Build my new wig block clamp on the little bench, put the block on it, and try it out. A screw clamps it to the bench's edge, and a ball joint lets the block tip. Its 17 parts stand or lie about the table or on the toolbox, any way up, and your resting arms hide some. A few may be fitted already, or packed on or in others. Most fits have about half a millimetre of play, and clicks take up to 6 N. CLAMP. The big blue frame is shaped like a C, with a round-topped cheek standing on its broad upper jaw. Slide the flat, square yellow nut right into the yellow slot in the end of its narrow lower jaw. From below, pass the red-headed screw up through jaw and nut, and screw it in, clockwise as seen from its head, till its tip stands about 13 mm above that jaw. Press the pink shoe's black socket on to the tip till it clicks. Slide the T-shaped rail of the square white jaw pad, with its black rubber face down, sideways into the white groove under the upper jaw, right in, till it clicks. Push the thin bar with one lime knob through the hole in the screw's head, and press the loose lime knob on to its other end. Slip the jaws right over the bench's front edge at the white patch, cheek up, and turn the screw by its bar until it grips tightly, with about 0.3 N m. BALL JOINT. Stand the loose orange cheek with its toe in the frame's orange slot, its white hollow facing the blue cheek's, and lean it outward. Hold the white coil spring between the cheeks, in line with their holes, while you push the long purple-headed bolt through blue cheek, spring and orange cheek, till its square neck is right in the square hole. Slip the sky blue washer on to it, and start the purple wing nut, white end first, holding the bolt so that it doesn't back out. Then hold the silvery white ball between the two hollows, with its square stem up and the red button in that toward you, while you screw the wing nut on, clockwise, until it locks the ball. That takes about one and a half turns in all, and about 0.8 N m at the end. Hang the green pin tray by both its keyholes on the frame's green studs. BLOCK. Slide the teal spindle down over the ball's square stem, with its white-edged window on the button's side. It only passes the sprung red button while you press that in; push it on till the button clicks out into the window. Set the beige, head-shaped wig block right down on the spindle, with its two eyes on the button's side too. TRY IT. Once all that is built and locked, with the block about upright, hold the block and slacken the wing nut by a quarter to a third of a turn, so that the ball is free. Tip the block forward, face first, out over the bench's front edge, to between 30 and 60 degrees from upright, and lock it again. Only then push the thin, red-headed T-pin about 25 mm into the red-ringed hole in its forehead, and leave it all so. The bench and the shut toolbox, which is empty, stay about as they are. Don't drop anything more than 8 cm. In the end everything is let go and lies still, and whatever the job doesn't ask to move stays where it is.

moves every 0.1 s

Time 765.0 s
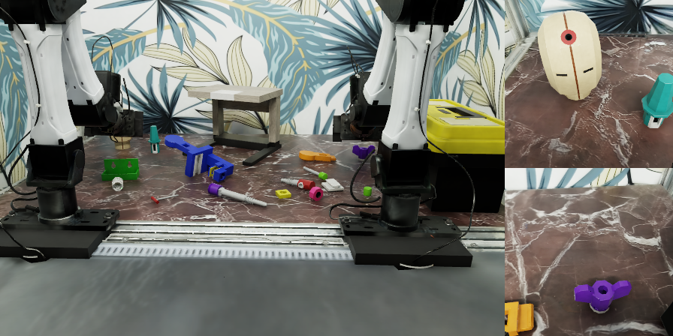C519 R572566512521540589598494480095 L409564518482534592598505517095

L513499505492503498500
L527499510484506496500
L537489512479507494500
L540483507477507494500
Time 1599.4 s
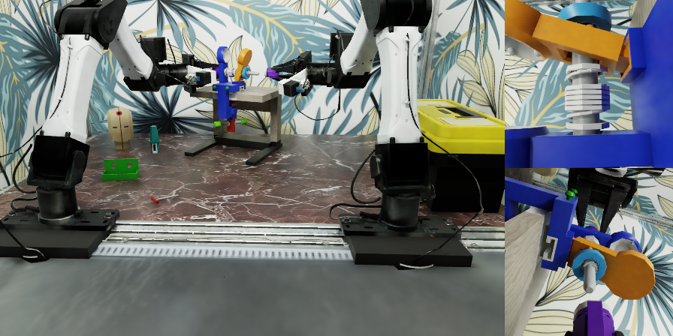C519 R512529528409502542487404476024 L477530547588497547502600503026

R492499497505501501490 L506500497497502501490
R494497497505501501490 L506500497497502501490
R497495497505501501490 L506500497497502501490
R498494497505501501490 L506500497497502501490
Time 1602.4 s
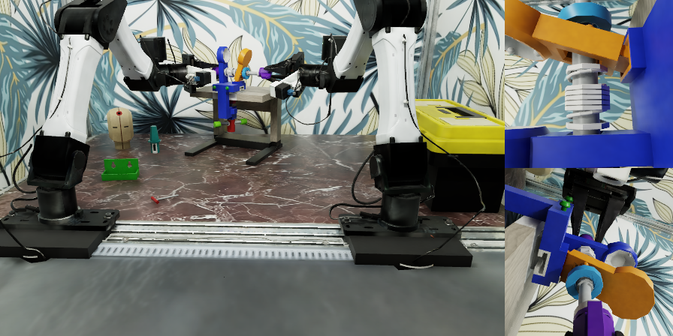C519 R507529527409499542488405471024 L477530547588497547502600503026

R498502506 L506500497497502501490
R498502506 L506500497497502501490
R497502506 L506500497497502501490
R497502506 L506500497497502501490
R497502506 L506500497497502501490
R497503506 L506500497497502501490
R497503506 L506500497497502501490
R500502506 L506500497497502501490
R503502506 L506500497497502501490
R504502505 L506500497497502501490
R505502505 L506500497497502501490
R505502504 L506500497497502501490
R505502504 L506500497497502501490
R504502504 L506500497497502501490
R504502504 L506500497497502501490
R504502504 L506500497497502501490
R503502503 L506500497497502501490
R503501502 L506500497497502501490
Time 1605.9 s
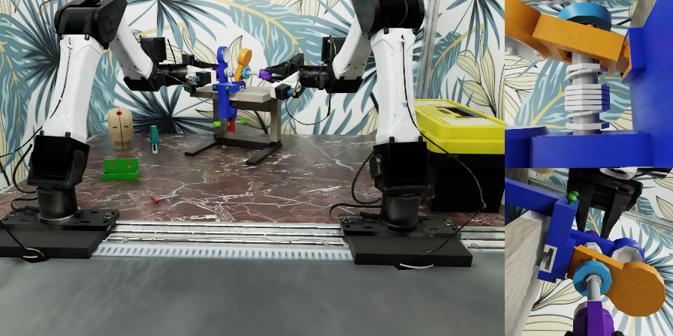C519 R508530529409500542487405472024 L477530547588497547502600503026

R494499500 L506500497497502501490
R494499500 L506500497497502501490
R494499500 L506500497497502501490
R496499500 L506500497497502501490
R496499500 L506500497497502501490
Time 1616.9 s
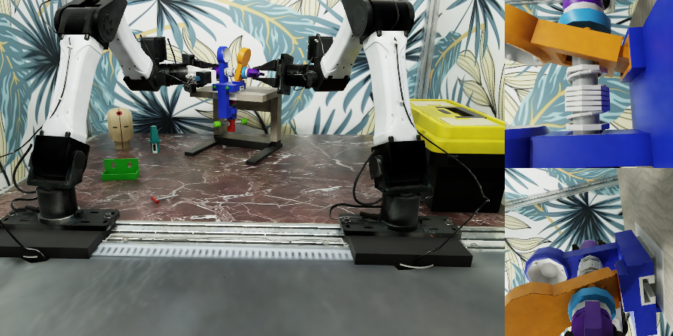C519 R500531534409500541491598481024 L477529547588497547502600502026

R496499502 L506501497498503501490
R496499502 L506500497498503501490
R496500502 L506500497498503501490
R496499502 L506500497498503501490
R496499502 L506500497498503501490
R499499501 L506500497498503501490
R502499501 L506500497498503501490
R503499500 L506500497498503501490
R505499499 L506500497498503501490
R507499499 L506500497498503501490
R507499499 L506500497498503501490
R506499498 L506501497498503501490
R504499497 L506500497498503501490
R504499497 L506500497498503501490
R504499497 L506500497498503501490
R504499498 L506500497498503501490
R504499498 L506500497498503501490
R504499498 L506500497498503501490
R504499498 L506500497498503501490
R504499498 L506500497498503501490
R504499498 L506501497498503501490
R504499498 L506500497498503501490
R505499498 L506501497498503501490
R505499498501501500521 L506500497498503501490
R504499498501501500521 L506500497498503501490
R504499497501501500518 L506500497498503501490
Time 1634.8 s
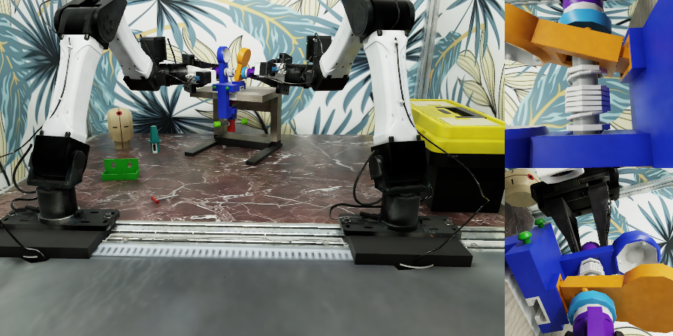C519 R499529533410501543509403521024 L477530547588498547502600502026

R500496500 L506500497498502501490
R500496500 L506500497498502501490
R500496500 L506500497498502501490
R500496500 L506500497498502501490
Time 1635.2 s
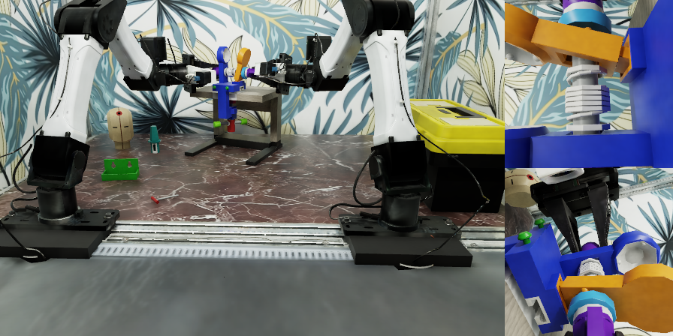C519 R499529533410501543509403521024 L477530547588498547502600502026

R500496500 L506500497498502501490
R500496500 L506500497498502501490
R500496500 L506500497498502501490
R501496500 L506500497498503501490
R500496500 L506500497498502501490
R500496500 L506500497498502501490
R500496500 L506500497498502501514
R500496500 L506500497498502501514
R500497500 L504500498498502501510
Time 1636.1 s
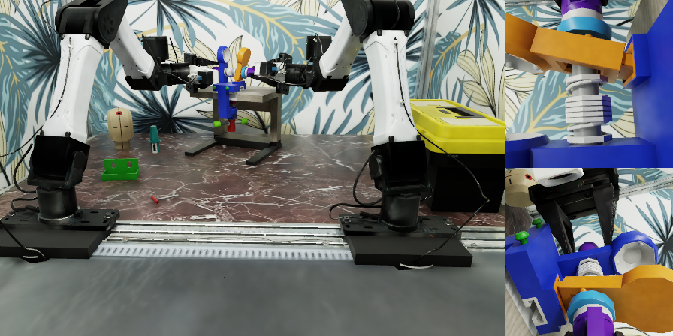C519 R499529533410500543510403520024 L479529547588498547502600502038

L501502497498503501500
R500498500 L501501497498503500500
R500498500 L501501497498502500500
R500498500 L489501492498503500500
L478500486497503500500
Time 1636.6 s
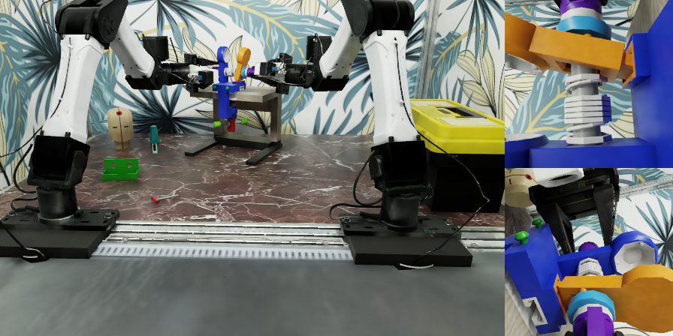C519 R499529533410500543510403520024 L479530547588498547501600501038

L466498481494500499500
L456494479492497497500
L451483486489490494500
L446476496486483492500
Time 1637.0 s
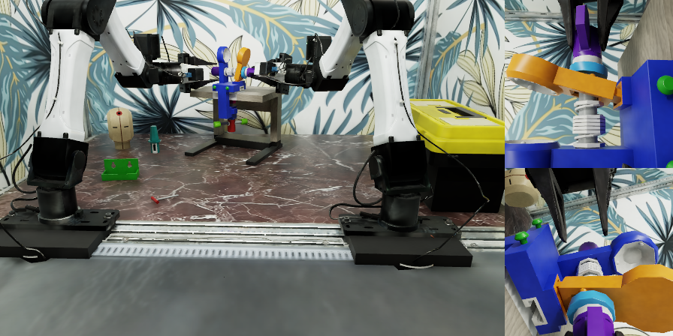C519 R499529533410500543510403520024 L476529537591501541502600494038

L441474504484476490500
L438476508482473489500
L438482508480471488500
L438486508479470487500
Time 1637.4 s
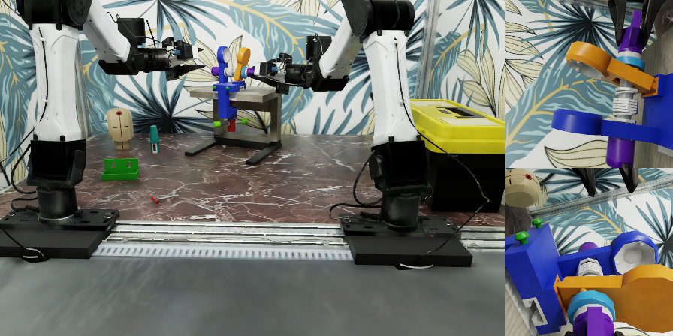C519 R499529533410500543510403520024 L468520531587500549511597480038

L437489507479469486500
L436490506479468485500
L436492504480468485500
L435494502481468484500
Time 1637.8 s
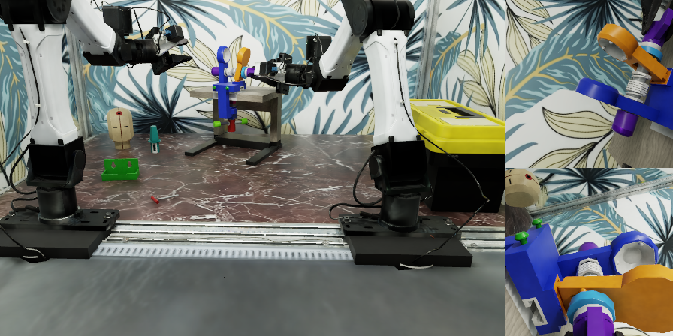C519 R499529533410500543510403520024 L458514526577502564529588463038

L435497499482468484500
L434500498482468483500
L435503497482468483500
L435505496483468482500
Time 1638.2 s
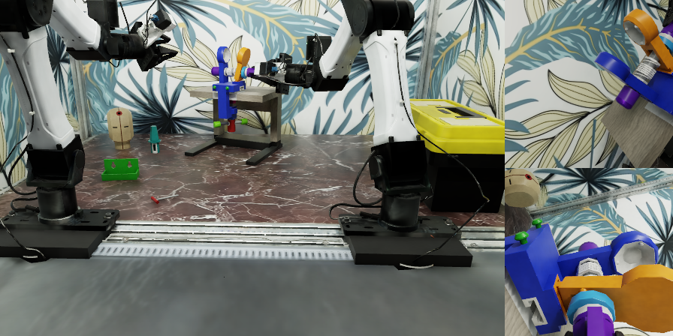C519 R499529533410500543510403520024 L450512521567503574545578456038

L436512500482468484500
L437518503482469485500
L437527512480469488500
L437536517477470490500
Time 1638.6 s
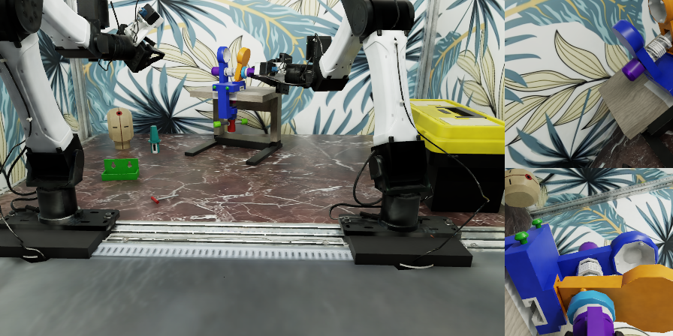C519 R499529533410500543510403520024 L440515519553511584563560452038

L438542520476471492500
L438544521476471494500
L438542520477471495500
L437538518478472496500
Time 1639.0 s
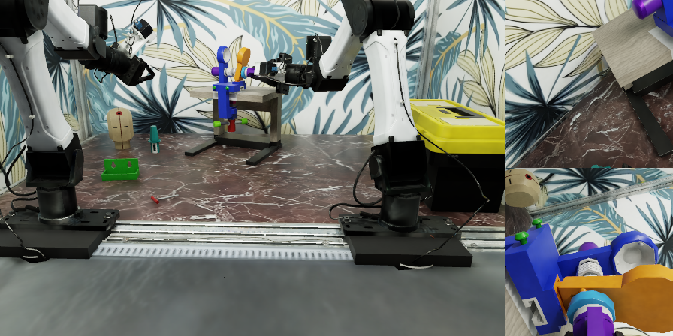C519 R499529533410500543510403520024 L432529522542531585574543448038

L436535514479472497500
L436535512479472498500
L437537507479472499500
L437538504478472499500
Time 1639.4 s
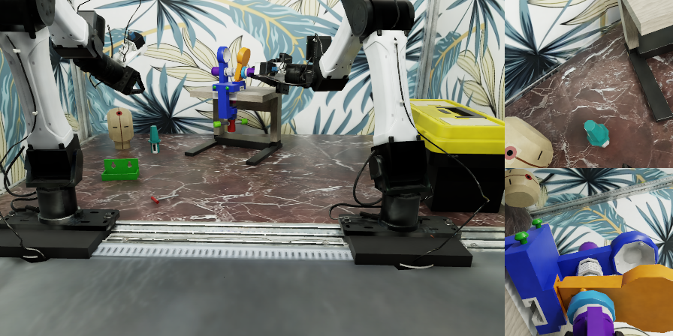C519 R499529533410500543510403520024 L424539523533547582582530451038

L437538500478472500500
L437537497478472500500
L438536493478472501500
L438536490478472501500
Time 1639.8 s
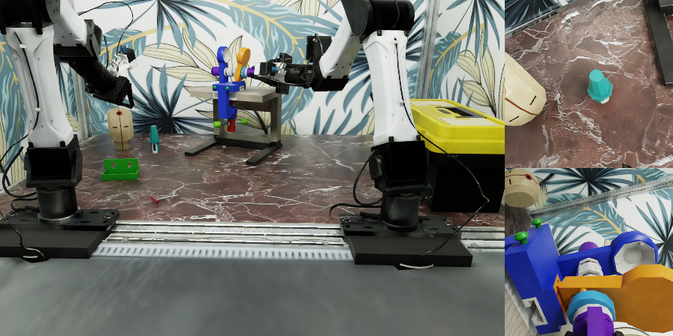C519 R499529533410500543510403520024 L414551522522567571590514459038

L439535486478472502500
L440535483478472502500
L441534479477473503500
L442533477477473504500
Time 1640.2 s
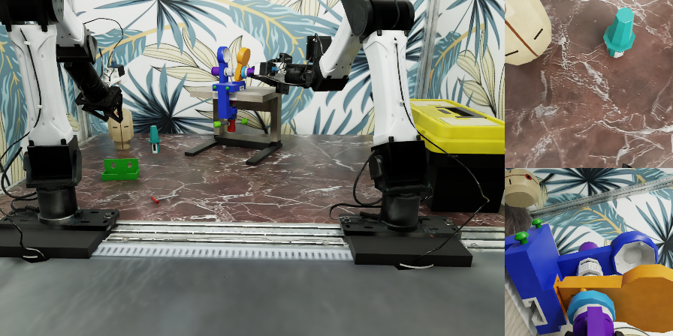C519 R499529533410500543510403520024 L407561517514581557596503472038

L442531473476474504500
L444530470476474504500
L445528467476474505500
L449525466477476505500
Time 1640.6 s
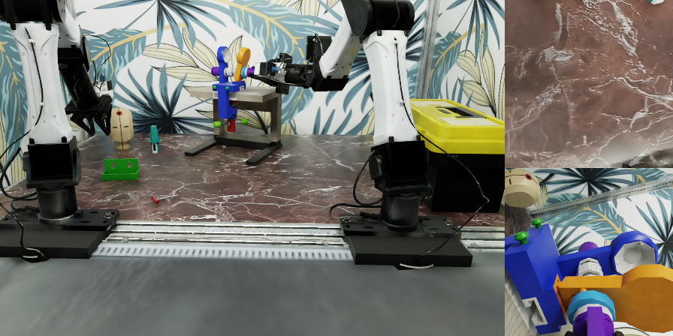C519 R499529533410500543510403520024 L399569510508592539599497488038

L455519472482480506500
L456516474484481506500
L458513476485483507500
L458513477486483507500
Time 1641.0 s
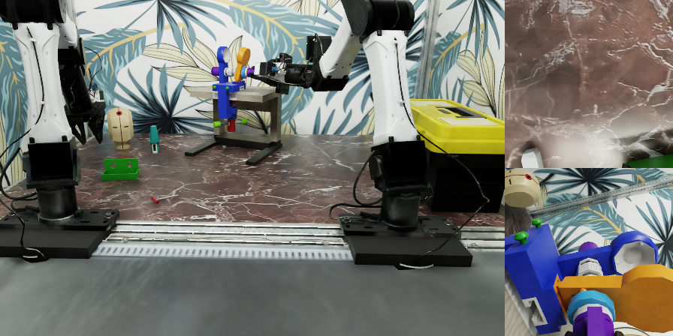C519 R499529533410500543510403520024 L396572504506596527600495498038

L461511480488485507500
L462510481489486507500
L463509482490487507500
L463509482490487507500
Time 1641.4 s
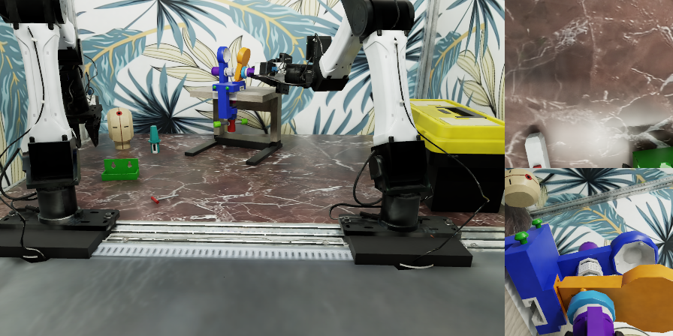C519 R499529533410500543510403520024 L394574502505598520600494503038

L463509482490487507500
L463509482490487508500
L464508483491488508500
L466507485493490508500
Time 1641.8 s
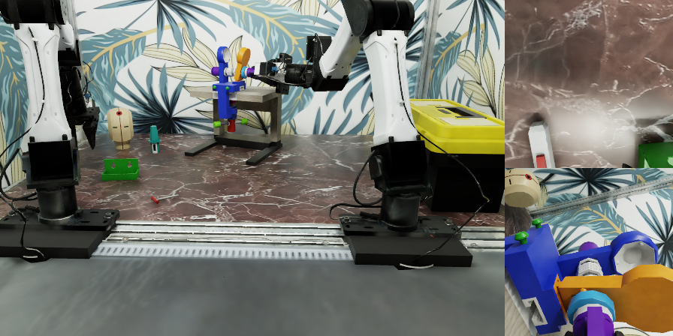C519 R499529533410500543510403520024 L392575499505599515600494508038

L467505487494491507500
L468505489495491507500
L468505490496492508500
L469505490496492508500
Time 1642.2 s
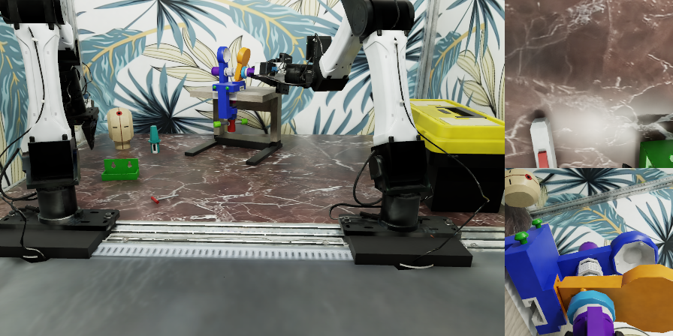C519 R499529533410500543510403520024 L392575499504599514599494509038

L469505490496492508500
L473505491496493507500
L482503494497495505500
L490501497498498504500
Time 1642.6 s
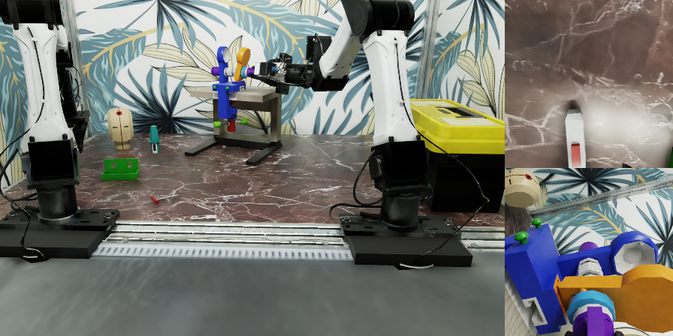C519 R499529533410500543510403520024 L385577496499599510599500515038

L495499499
L498499500
hold
hold
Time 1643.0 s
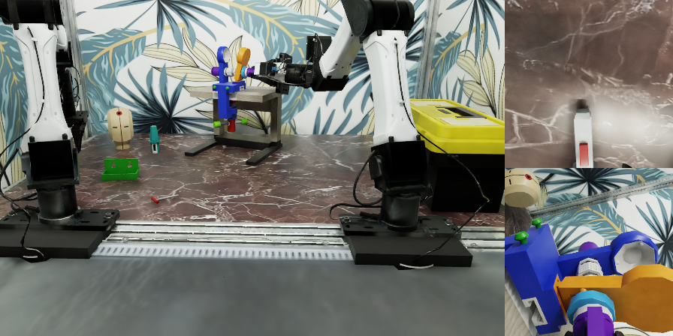C519 R499529533410500543510403520024 L384577496497599510599502515038

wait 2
L498511503501500500500
L496520505502499500500
L495526507503499500500
L495527505503499500500
L497520504503500500500
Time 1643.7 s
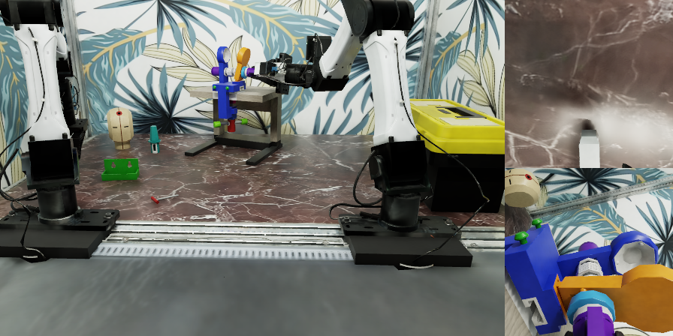C519 R499529533410500543510403520024 L382583498496599511599502517038

L499516502
L501514500501501500500
L503515496
L504515495498501499500
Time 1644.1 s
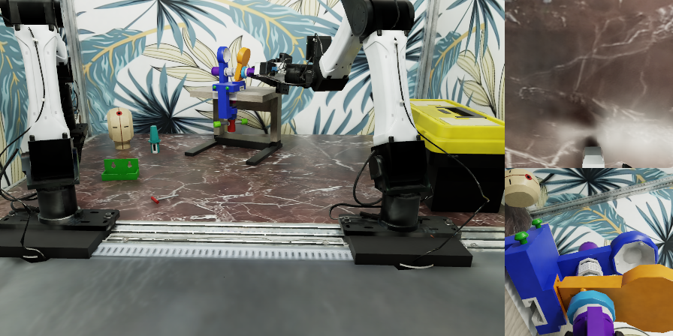C519 R499529533410500543510403520024 L382586499496599512599502517038

L504515494
L504514494
L505514494498501499500
L504511494
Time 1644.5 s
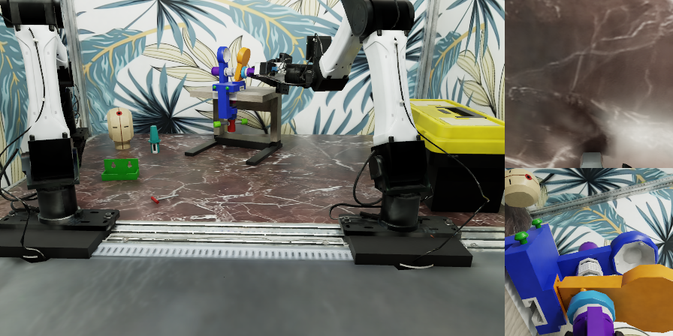C519 R499529533410500543510403520024 L382588498496599511599502517039

L504509496
L504507496
L504507496
L504507496
L504507495
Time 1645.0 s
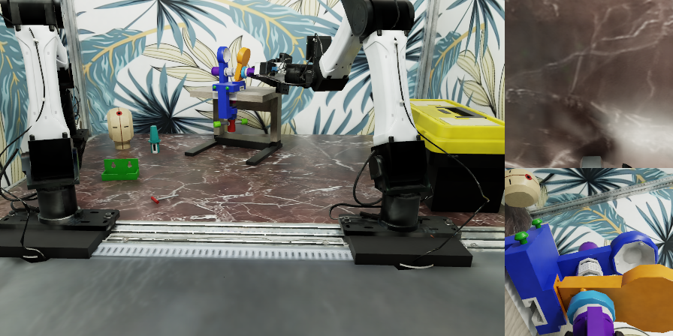C519 R499529533410500543510403520024 L382589498496599510599502517039

L503506496
L502503498
hold
hold
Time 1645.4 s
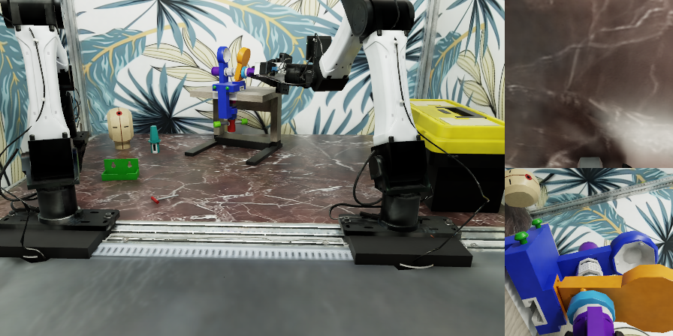C519 R499529533410500543510403520024 L383590497497599510599502517038

L500500499500500499461
L501500499500500499461
L501500499500500500484
L501500499500501500487
